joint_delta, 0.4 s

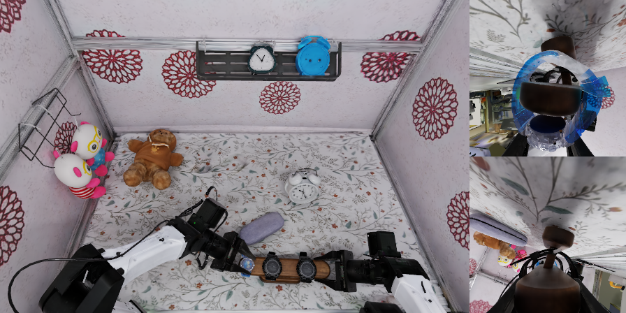R joints -6 47 20 -48 -51 87, 145 -188 78, 24 75 -62, -95 6 -30, 51. L joints -38 83 42 -20 53 -117, 149 14 115, -26 -81 -53, 91 -39 15, 35. Camera -113 64 882, 64 -2 -76, -1 -100 1

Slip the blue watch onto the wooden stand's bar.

R500500500500500500495 L476522513536474471496
